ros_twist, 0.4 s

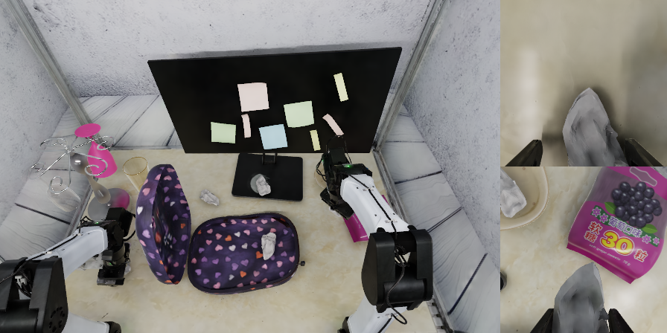R 364 -330 127, 26 -28 -93, -76 -65 -2, 42. L 217 359 20, -2 29 -96, 100 8 1, 69. Camera -119 -67 888, 65 1 -76, -1 -100 -3

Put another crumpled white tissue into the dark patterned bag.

right_twist: {linear: {x: -0.045, y: 0.258, z: 0.014}, angular: {x: -0.03, y: -0.03, z: 0.90}}
right_gripper: {position: 0.038}
left_twist: {linear: {x: -0.001, y: -0.001, z: 0.000}, angular: {x: 0.00, y: 0.00, z: 0.00}}
left_gripper: {position: 0.059}
